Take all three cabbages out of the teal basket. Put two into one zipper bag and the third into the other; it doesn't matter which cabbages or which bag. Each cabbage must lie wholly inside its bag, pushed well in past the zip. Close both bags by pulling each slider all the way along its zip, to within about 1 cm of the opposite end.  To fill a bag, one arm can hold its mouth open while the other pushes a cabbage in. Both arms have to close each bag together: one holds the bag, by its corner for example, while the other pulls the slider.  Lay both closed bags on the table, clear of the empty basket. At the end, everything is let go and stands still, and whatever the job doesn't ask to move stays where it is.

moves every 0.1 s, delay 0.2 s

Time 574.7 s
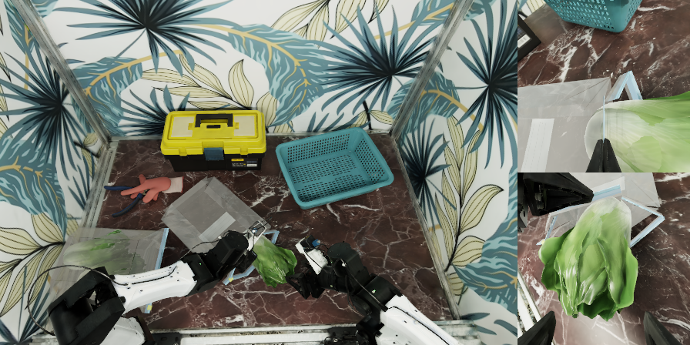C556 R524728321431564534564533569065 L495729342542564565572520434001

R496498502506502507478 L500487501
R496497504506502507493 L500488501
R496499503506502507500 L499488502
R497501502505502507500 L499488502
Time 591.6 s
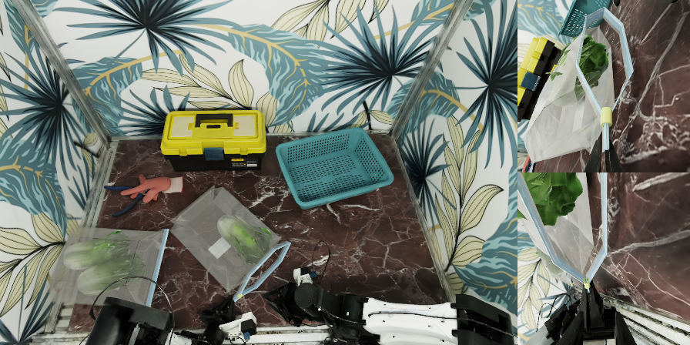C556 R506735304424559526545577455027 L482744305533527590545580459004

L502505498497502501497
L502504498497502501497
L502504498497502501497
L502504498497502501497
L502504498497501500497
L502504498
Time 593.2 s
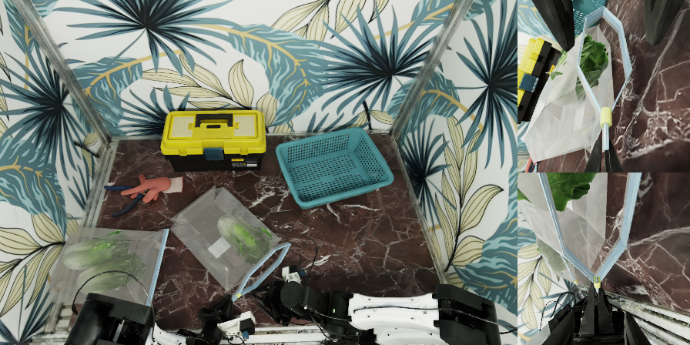C556 R497732304423559525545577455043 L481742305534531589541580456004

R494499501 L505490499501499496497
R497499501 L505488499501499496497
L505485499501499496497
L505482499502498495497
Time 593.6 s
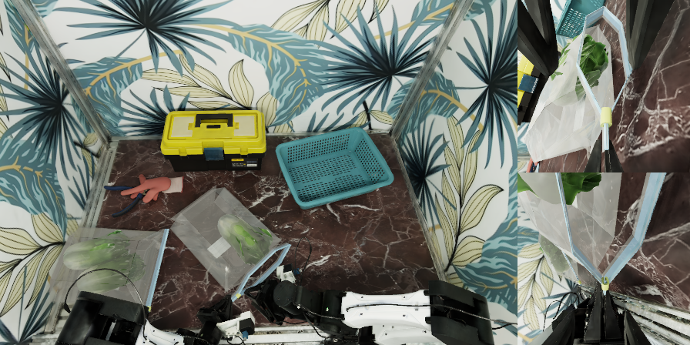C556 R494731305423559526545578455043 L480741305534533588539580455004

L506481500502498495497
L506483500503497494497
L505484501503497494497
L506485501503497493497
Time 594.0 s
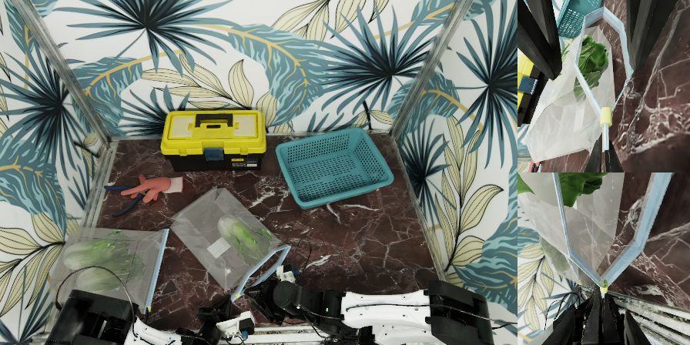C556 R494731305423559526544578455043 L480740305534535587537580453004

L505485502503497493497
L506486501503497493497
L506486501503497493497
L506486501503497493497
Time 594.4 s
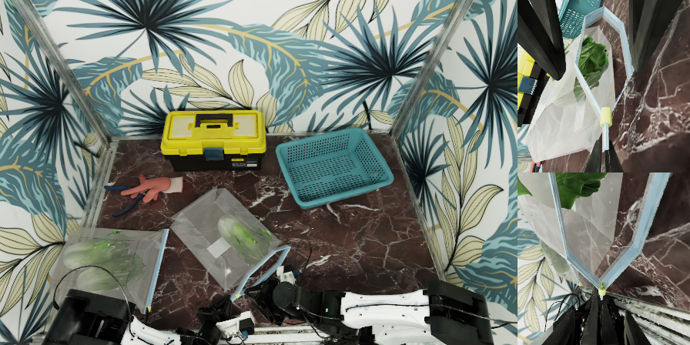C556 R494731305424559527544577455043 L480739305534535587537580453004

L504488502503497493497
L502491502503497495497
L500493502503497496497
L500494502503498497497
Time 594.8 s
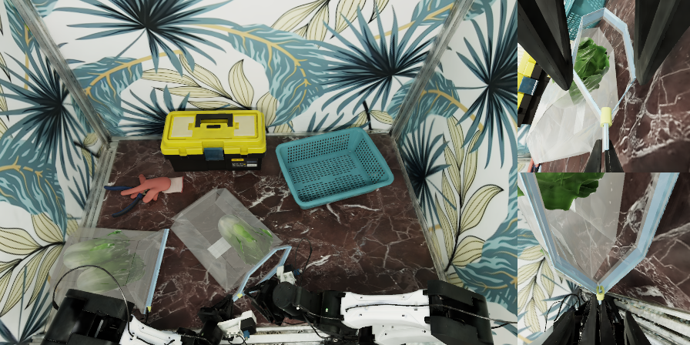C556 R494731305424559527544577455043 L482738305535534587540579453004

L499496502503499499497
L499497501
L498500501
L498501500
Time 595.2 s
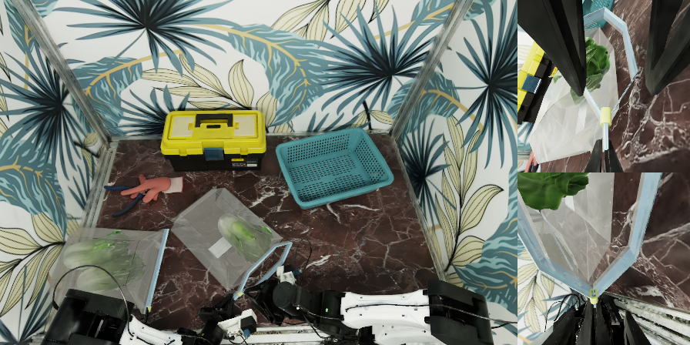C556 R494731305424559527544577455043 L482736305534531588545577455003

L498502500
L498502500
L498503500
L498503500
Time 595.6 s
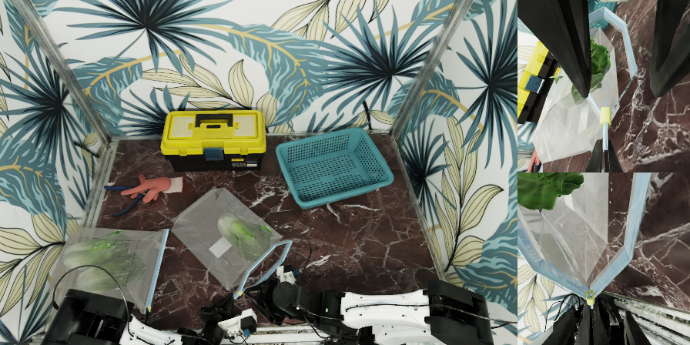C556 R494731305424559527544577455043 L482735305534530589544578457003

L498503500
L499502500
hold
hold
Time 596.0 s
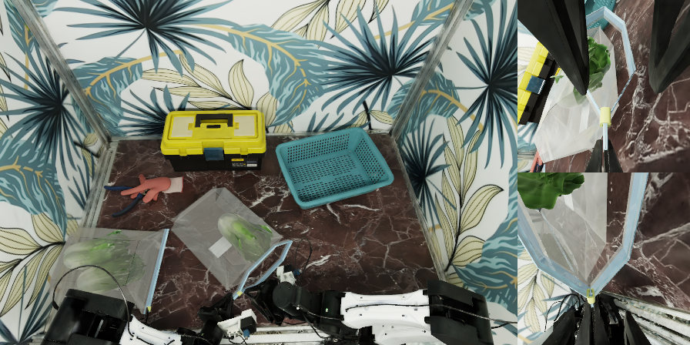C556 R494731305424559527544577455043 L482736305534530589543579457003

hold
R494500504
R490500507
R489499508
R490499507
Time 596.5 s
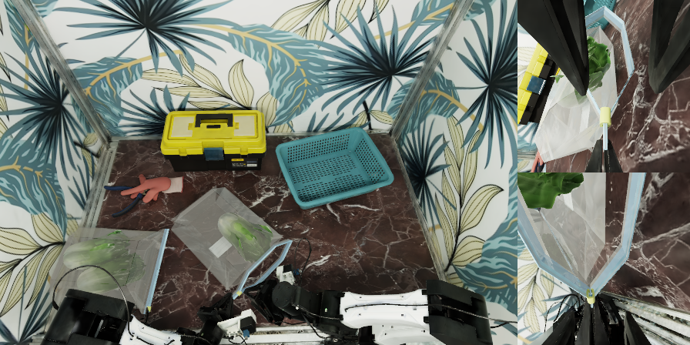C556 R493731305424560527545577455043 L482736305534530589543580457003

R492501507
R493503506
R494505506
R494504506
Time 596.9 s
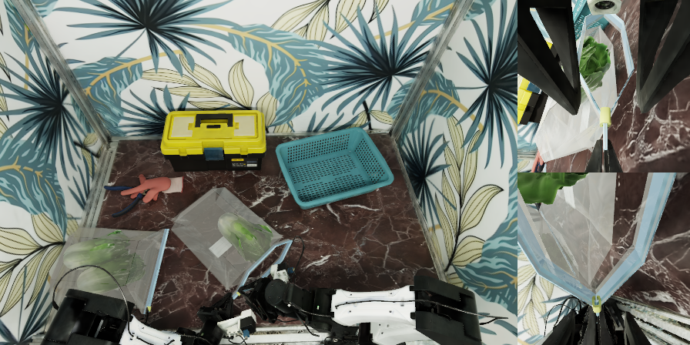C556 R489732306424560526545577454043 L482736305534530589543580457003

R494504506
R496502505
R498500504
R499498504
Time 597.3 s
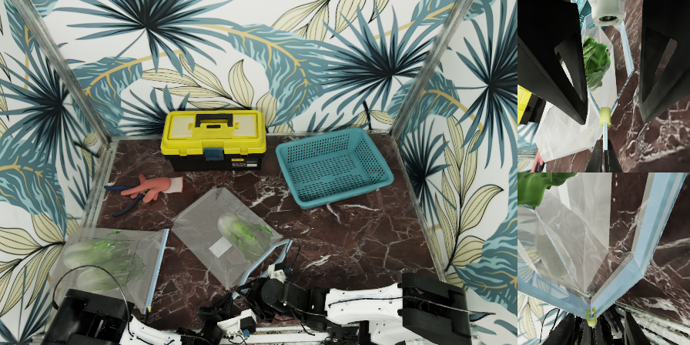C556 R488734307425560526545577454043 L482736305534530589543580457003

R500499504
R501500503
R501500503
R501501502
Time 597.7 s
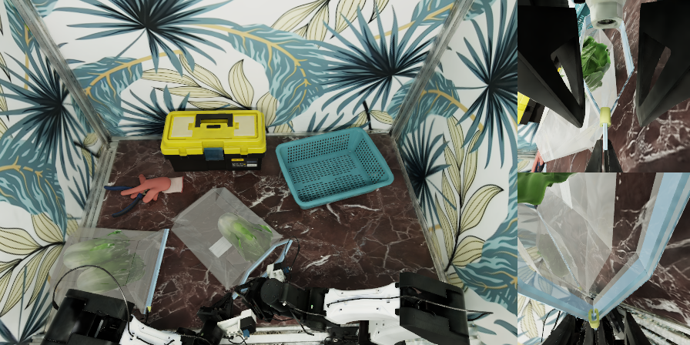C556 R487734307424559526544577455043 L482736305534530589543580457003

hold
hold
hold
hold
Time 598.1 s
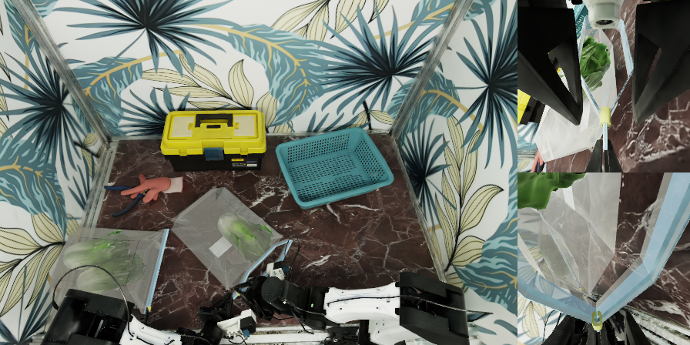C556 R487733308424559526544578455043 L482736305534530589543580457003

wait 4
R501501500500500500460
R501501500500500500460
R501501500500500500478
R502502499500500499493
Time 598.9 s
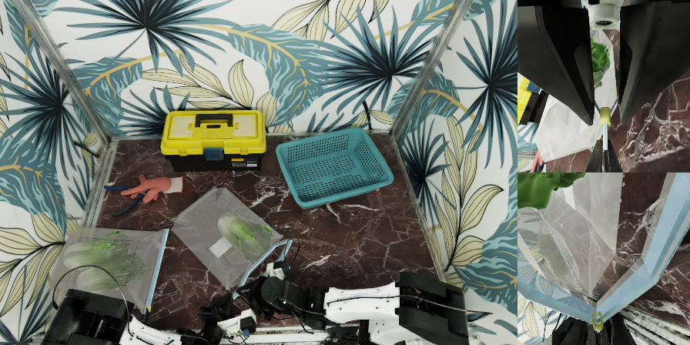C556 R487733308423558527544578455008 L481736305534530589543579457003

R502502499499500499493
R502502499499500499493
R502502499
R502502499
R502502499
R502502499
R502502499
R502502499
R502502499
R501502499
R501502500
R501502499
R501502499
R501502500
R501502500
R501502500
R501502500
R501502500
R501502500
R501502500
R501502500
R501502500
R501502500
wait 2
R508501506
R515501513
R523501521502504498493
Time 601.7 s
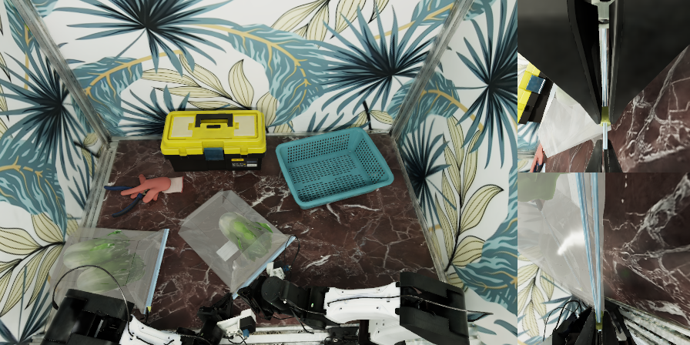C556 R487733308423558526544578456008 L481736305534530589543579457003

R528502524504508495493
R532503528506511493493
R538504535508514492493 L498501500
R534505534508514492493 L496502500
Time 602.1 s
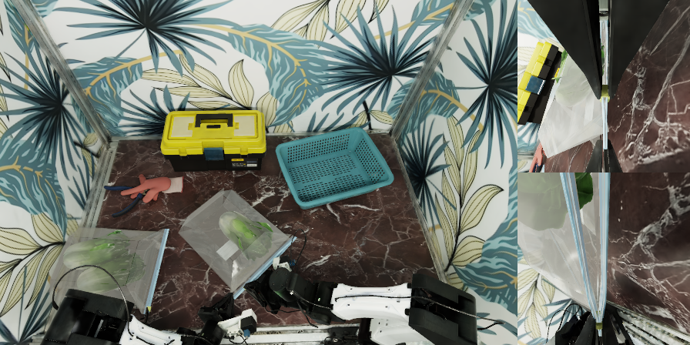C556 R492733312424559527545577455008 L482735305534530589544579457003

R536505536508512493493 L495502501
R537505538506510494493 L495502501
R543504542506509495493 L496502501
R543503542505508495493 L496502501
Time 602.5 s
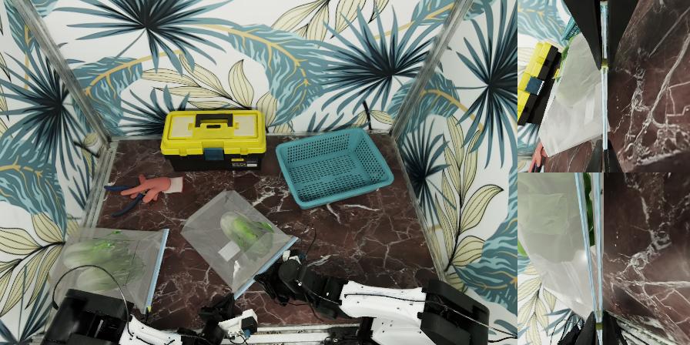C556 R499733319427561532544577454008 L483735305535530589544579456003

R543503542505507496493 L497501501
R542503541505506496493 L497501501
R541503540505506496493 L498501501
R539502538505505496493
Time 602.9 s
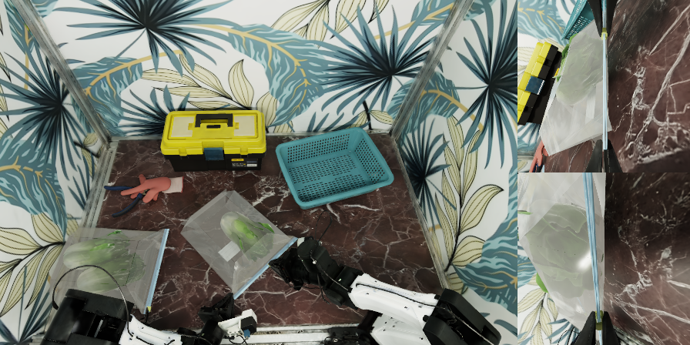C556 R510733330428561534544577454008 L482736305534530589543579456002

R528501529504505496493
R525500527504504496493
R523500525504504496493
R522500524504504496493
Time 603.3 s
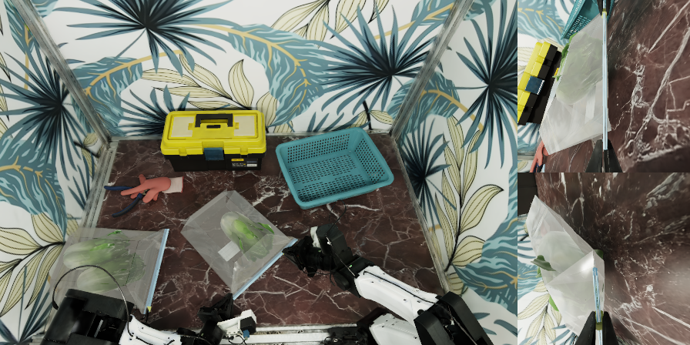C556 R520734339429560535543578454008 L482736305534531589543579456002

R520499522504504496493
R518499521504504496493
R517499520504504496493
R514499518503504496493
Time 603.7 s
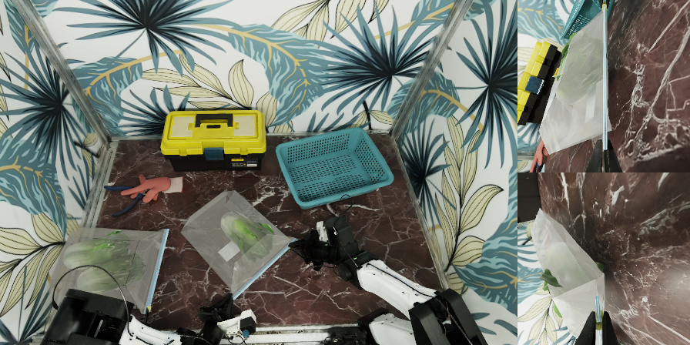C556 R524734343429560536543578454008 L482736305534531589542579456002

R513499517503504496493
R512499517503504496493
R513500517503504496493
R513500517503504496493
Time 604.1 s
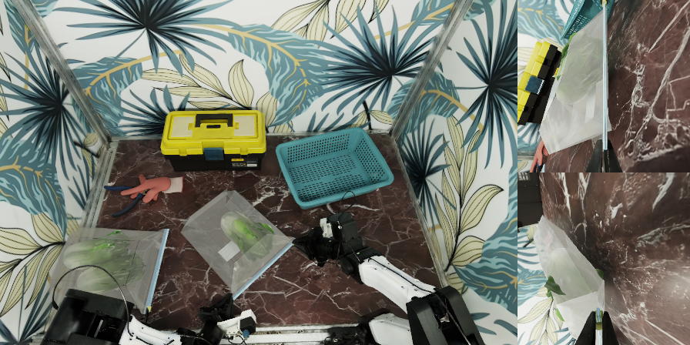C556 R527734345429561536543578454008 L482736305534531589543579456002

R514500517504504496493
R513500516504505496493
R513500516504506495493
R513500516505506495493
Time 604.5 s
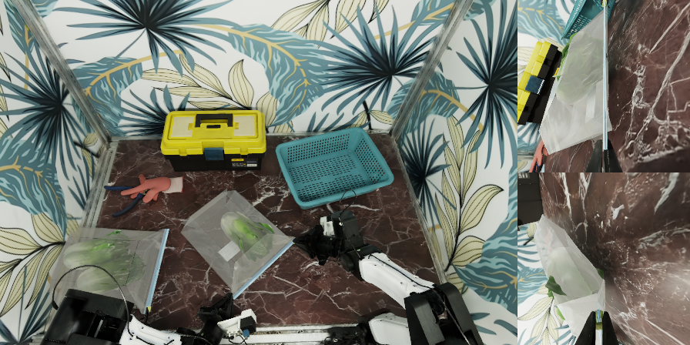C556 R527733346427560534543578454008 L482736305534530589543579456002

R513500516505506495493
R513500516505506495493
R513500516505506495493
R513501516505507494493
R512501516505507494493
